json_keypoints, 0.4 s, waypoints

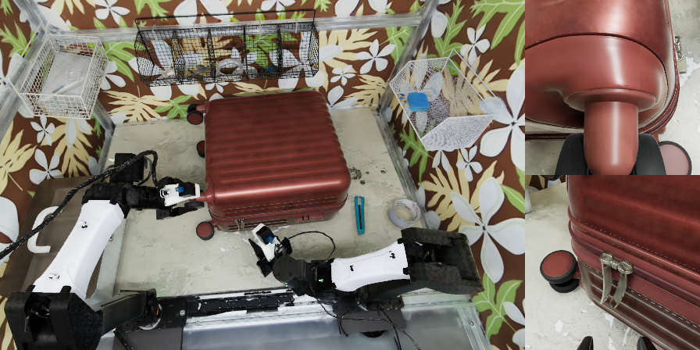R 156 -3 129, 76 58 -31, 61 -79 1, 24. L 259 165 196, 25 -69 -68, -95 -4 -30, 46. Camera -112 -14 888, 53 -3 -85, -7 -100 -2
{"right": {"points": [65.8, -72.9, 165.8, 143.0, 14.1, 128.9, 170.0, -21.0, 129.1]}, "left": {"points": [229.8, 248.8, 277.1, 227.7, 164.0, 186.0, 290.7, 166.8, 205.9]}}

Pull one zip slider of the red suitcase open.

{"right": {"points": [106.3, -40.1, 152.0, 183.5, 46.9, 115.3, 210.0, 12.4, 115.2]}, "left": {"points": [229.7, 248.8, 277.1, 248.8, 164.9, 192.7, 269.5, 165.9, 199.2]}}
